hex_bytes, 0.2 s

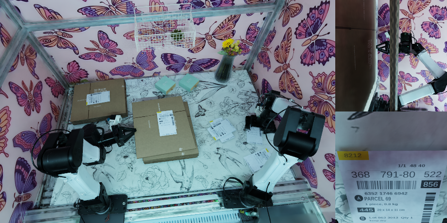R 432 854 412, -1 100 -2, 98 1 -20, 94. L -173 749 365, 94 4 34, 3 -100 3, 6. Camera 876, -2 85 53, 100 3 0

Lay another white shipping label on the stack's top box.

80480786980080080000D800800800800800800FFF
